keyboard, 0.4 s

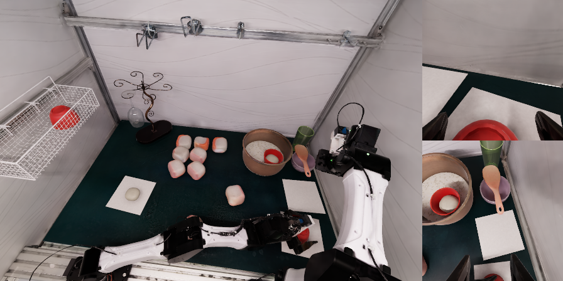R 411 516 402, 20 77 61, 95 0 -31, 41. L 395 752 261, 97 17 18, 18 -1 -98, 94. Camera 804, 3 72 69, 100 -4 0

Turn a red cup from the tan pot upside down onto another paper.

R> x1 L> a12 f5 w1 j2
